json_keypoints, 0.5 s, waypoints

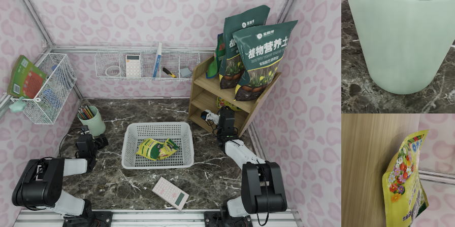R 449 -340 204, 90 -31 -31, 29 -9 95, 50. L 379 365 70, 83 29 -47, 35 -93 5, 94. Camera -116 -57 883, 63 0 -77, 0 -100 0
{"right": {"points": [341.3, -303.4, 240.2, 439.3, -336.9, 170.3, 459.7, -343.3, 236.9]}, "left": {"points": [279.0, 329.8, 126.6, 399.1, 311.5, 73.1, 358.9, 417.7, 67.4]}}

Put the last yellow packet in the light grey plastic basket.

{"right": {"points": [355.1, -304.8, 235.8, 453.1, -341.1, 167.3, 472.5, -347.3, 233.8]}, "left": {"points": [279.0, 329.8, 126.7, 399.2, 311.6, 73.2, 358.9, 417.8, 67.6]}}
